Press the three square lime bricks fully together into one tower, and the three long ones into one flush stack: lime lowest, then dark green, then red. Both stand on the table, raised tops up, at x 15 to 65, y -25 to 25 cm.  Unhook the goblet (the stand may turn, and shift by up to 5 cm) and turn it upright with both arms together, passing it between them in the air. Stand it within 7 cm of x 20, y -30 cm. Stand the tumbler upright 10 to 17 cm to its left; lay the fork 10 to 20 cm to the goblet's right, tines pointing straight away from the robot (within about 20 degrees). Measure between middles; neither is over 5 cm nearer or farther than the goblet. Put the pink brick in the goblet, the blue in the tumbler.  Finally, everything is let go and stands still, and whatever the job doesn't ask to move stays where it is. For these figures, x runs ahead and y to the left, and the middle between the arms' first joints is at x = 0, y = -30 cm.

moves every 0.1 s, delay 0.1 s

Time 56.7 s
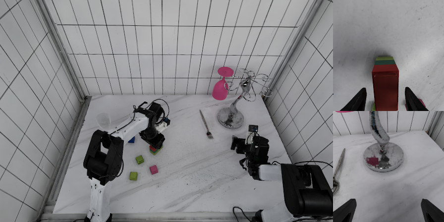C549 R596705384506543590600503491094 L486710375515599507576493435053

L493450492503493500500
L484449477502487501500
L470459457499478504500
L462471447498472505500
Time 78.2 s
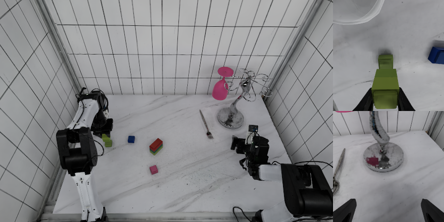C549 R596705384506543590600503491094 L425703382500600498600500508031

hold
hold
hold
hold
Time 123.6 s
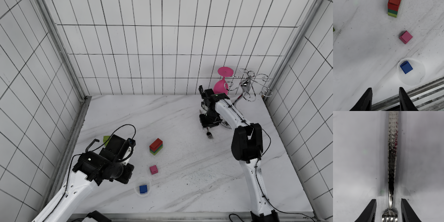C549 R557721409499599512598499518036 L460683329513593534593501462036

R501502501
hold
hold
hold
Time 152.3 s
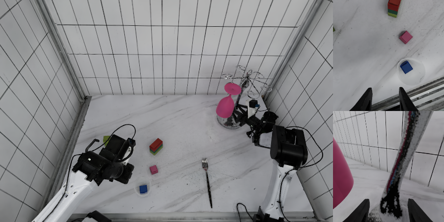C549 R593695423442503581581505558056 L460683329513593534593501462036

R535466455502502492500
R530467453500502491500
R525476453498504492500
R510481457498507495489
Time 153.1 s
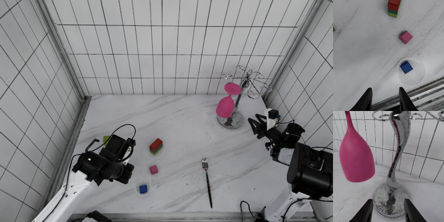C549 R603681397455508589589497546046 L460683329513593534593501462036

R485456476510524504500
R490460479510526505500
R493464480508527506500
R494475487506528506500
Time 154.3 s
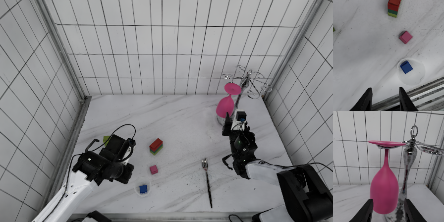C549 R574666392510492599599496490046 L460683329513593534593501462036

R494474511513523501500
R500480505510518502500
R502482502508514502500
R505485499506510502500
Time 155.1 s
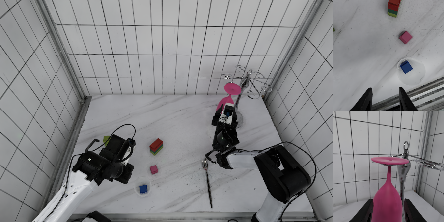C549 R570660397533480592594498466046 L460683329513593534593501462036

R500494500
R499494500
R499495500
R499497500
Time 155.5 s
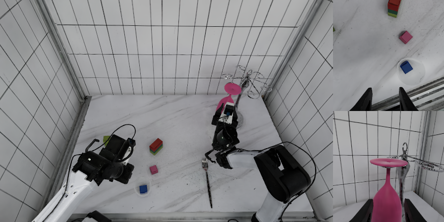C549 R570659397534480592594499465046 L460683329513593534593501462036

hold
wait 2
R501499504502500499500
R503498508503500499500
R507497518505500498500
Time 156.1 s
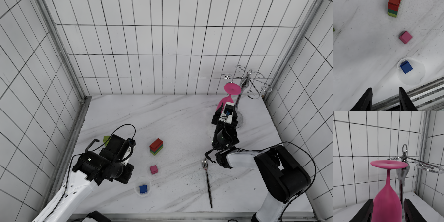C549 R570658397534478591594500465046 L460683329513593534593501462036

R509498526506499497500
R512496529506500497500
R511495528505499497500
R508494522504498497500
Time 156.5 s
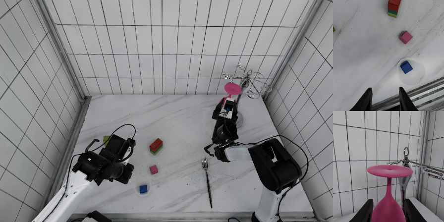C549 R572657405535472590593500464046 L460683329513593534593501462036

R507495518503498497500
R505500514501498498500
R504503511
R503505507
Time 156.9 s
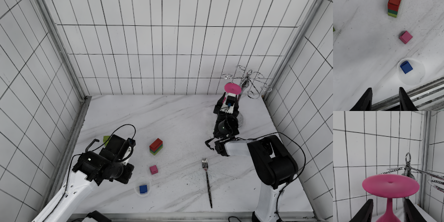C549 R574654409534469589594501465046 L460683329513593534593501462036

R503506506
R503507505
R503507505
R504507505
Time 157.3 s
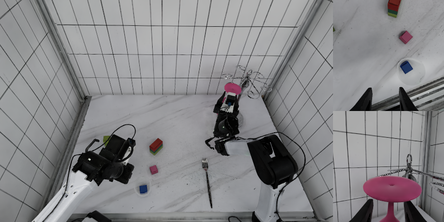C549 R573654410533468589594501466046 L460683329513593534593501462036

R504508505
R503507504
R501506503
R499503501
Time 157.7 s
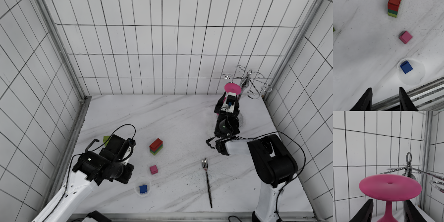C549 R574655411533469589594499465046 L460683329513593534593501462036

hold
hold
hold
hold
R501500500500501500460
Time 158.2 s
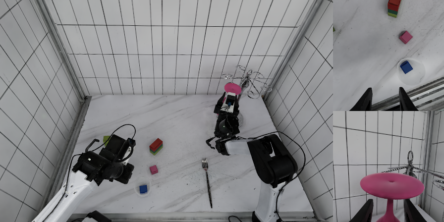C549 R574656411532469590594499466045 L460683329513593534593501462036

R500500500500501500460
R501500500501501500476
R500501500500501500493
R500500500500500499493
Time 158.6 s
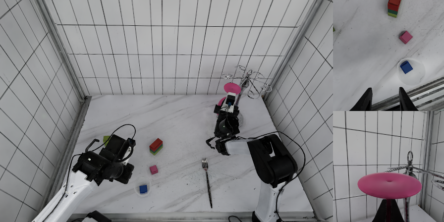C549 R574655411532469589594500466008 L460683329513593534593501462036

R500500500500500499493
R500498499
R500495499
R501492499
R502489500
R506489502
R509490503
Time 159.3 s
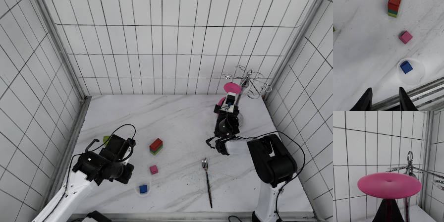C549 R574655411532469589594500466007 L460683329513593534593501462036

R512491505
R513491507
R512491510
R511492512
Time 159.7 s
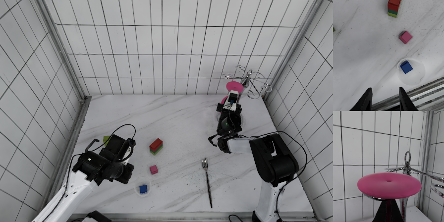C549 R579655414533470589593498464007 L460683329513593534593501462036

R508493514
R506495515
R501497515
R498496515
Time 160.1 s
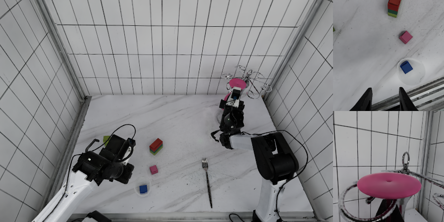C549 R582654418534470589593498464007 L460683329513593534593501462036

R492495514
R490496513
R487497511
R484496509
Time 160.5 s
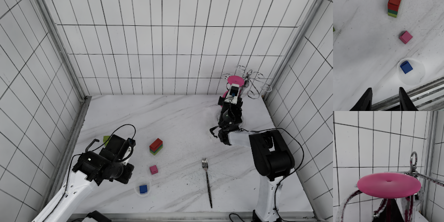C549 R580654423533469589594498465008 L460683329513593534593501462036

R480496506
R476496504
R474496500
R475496496
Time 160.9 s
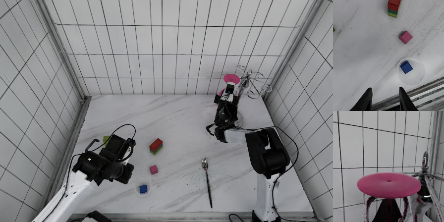C549 R575654425532469590594499466008 L460683329513593534593501462036

R476495490
R477494486
R477493481
R479492477502501501493
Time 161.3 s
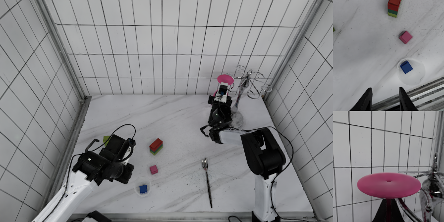C549 R568654424532470590594498466008 L460683329513593534593501462036

R482491472503502501493
R484490468503502501493
R488490469502502501493
R491490472
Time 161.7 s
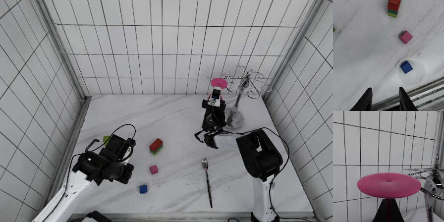C549 R560656417530470590594497467008 L460683329513593534593501462036

R496488478502502501493
R498485482503502502493
R501481485505501502493
R501479487505500502493
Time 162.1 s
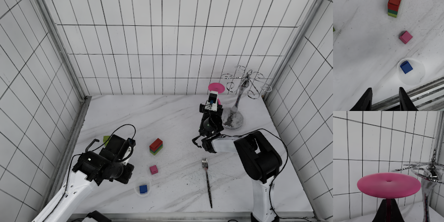C549 R558658414532472591594495465008 L460683329513593534593501462036

R501480488505500502493
R501480488505500502493
R501480489505500502493
R500480489505499502493
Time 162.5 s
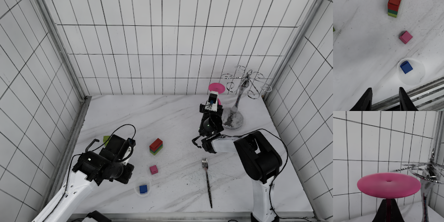C549 R558658414533472590593496465008 L460683329513593534593501462036

R500482491505499502493
R499488494503499502493
R499497498
R499503500
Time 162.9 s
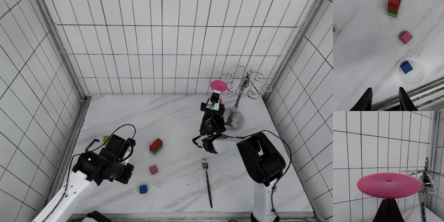C549 R558652411533468589594500465008 L460683329513593534593501462036

R500505501
R500503501
R499502501
R500502501
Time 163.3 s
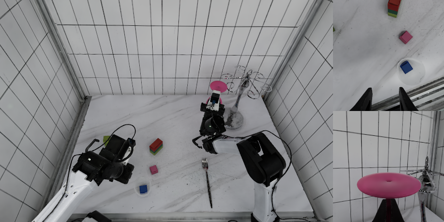C549 R558653411533469589594499465008 L460683329513593534593501462036

R500502501
R500502501
hold
hold
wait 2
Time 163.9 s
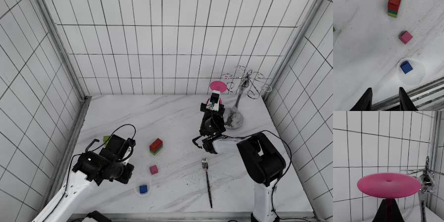C549 R558653411533469589594499465008 L460683329513593534593501462036

hold
R498497495 L505496500504501498540
R495494490502500500493 L509491500508503495540
R489490478502499504493 L522484502516506489539
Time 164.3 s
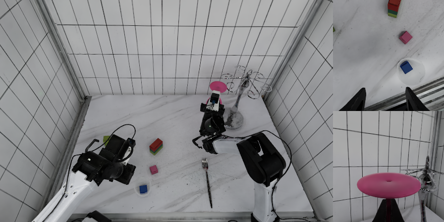C549 R558654410532470590594498466008 L461682329515592536592501462075

R484485467503499507493 L532480504521509484518
R485484460501496515493 L541479507525511481510
R489484459500494523493 L545478511526512479500
R494494464495491531493 L549476514527512478500
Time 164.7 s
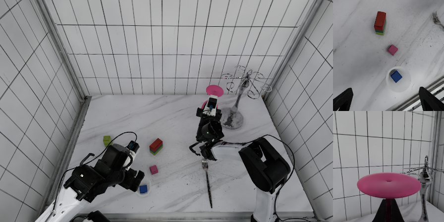C549 R552651401530472591595505470008 L469678328531581550587497451093

R495504469491489536493 L551473516528512477500
R492519474487487538493 L552471518529512476500
R489530476484485539493 L552469518530511476500
R487538477481484539493 L551463518531511475500
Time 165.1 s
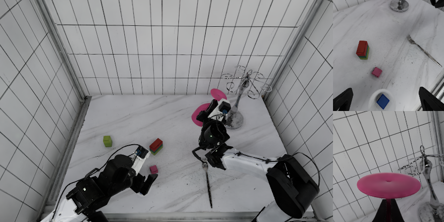C549 R550645389525485596590539482008 L483676330554560560578493437093

R485541476480483539493 L551457515533512474500
R483539475481482539493 L544455514532510475500
R482538473481481539493 L539456511530510477500
R482536472481481539493 L529459507524508481500
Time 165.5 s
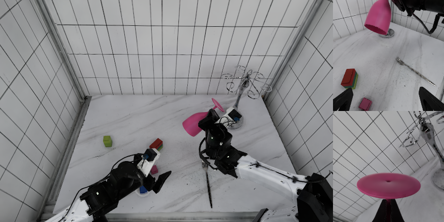C549 R547653379507509599567573489008 L498672334570530564568496427093

R481531471482481540493 L522462504520506484500
R480528471482482540493 L514468501515505489500
R479526471483482540493 L508476499511503492500
R480524475484484535493 L505483498507502495500
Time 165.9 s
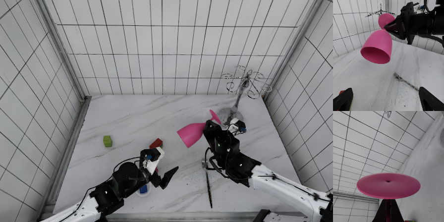C549 R543660370483522596536592486008 L503666336575515564565499424093

R481522479486486530493 L503489498505502497500
R484516487489490522493 L503493498504502498500
R487513492492493516493 L502493499504501498500
R492506497495496510493 L502494499503501498500
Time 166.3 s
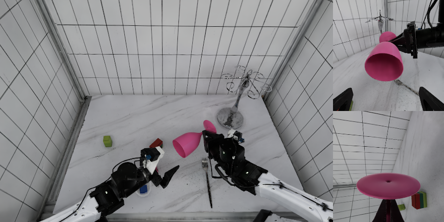C549 R539666364465527590514596476007 L503664336576512564564500424093

R496501500498498506493 L502497499
R498497502500499503494
R500497502 L501502499
R501497503 L500503500
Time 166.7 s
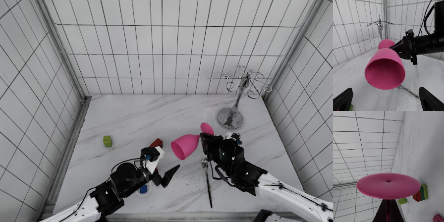C549 R537667363462528588511596474007 L504663335576510564564501423093

R501497503 L500502500
R501497503
R501497503
R501497503
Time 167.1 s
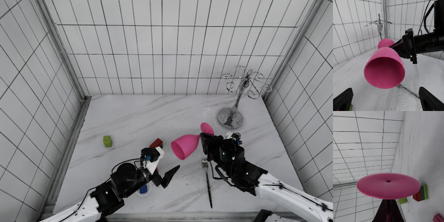C549 R537667363462528588511596474008 L504663335577510564564501423093

R500497502
R499498501
R498498501
hold
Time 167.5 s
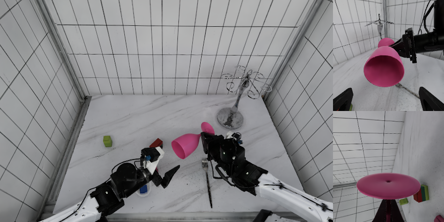C549 R538667363462527588510596474008 L504663335577510564564501423093

hold
hold
hold
hold
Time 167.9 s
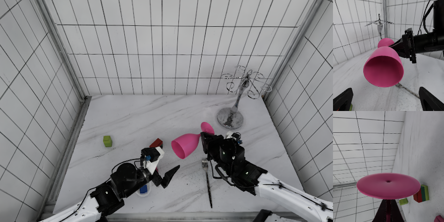C549 R538667363462528588510596474008 L504663335577510564564501423093

hold
L502501502
R500498500 L504501505
R500498500 L510501511
L516499517501501498500
L519493520502501497500
L519484521504501495500
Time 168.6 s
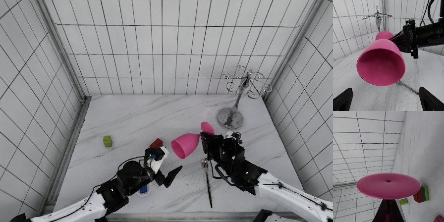C549 R538667364462527588510596475008 L507669338576517562563500422093

L518477517506501493500
L517474515507500492500
L514479513506500494500
L512481511505500495500
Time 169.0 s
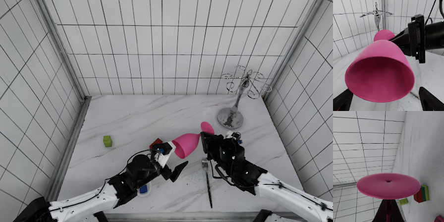C549 R538667364462527588510596475008 L513670344577516562562500422093

L509481509505500495500
L507482507505500495500
L504484505504500496500
L503485504504500496500
